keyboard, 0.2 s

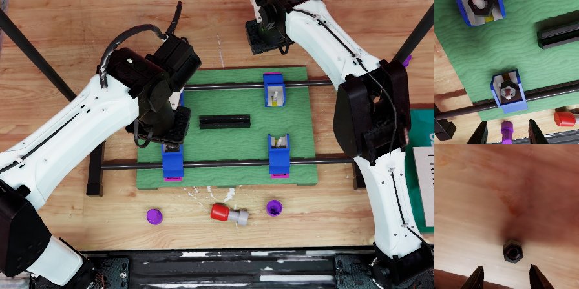R 87 803 521, -8 95 31, 96 -1 28, 46. L -121 723 261, 0 100 1, 97 0 -23, 37. Camera 846, -3 95 32, 100 3 0

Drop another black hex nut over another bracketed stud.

R> d3 f14 w3 q2 x1
